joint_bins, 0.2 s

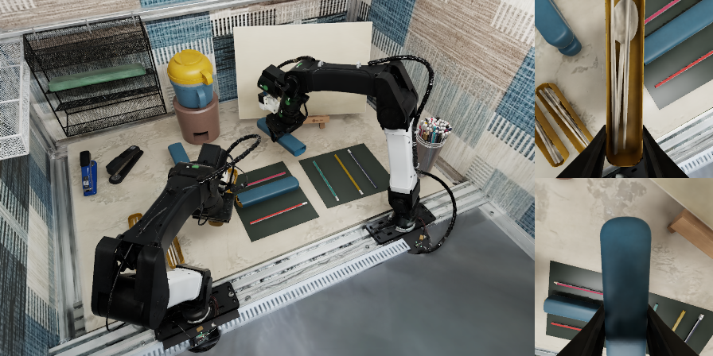R joints 32 109 94 -60 5 17, 367 -96 120, 25 7 -97, 24 -97 -1, 45. L joints -38 56 43 -56 -3 -4, 171 179 106, 29 -19 -94, -55 -83 -1, 41. Camera -382 294 851, 61 -28 -74, -42 -91 0

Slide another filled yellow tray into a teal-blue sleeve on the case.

128 124 127 121 136 159 0 128 135 135 127 133 141 0
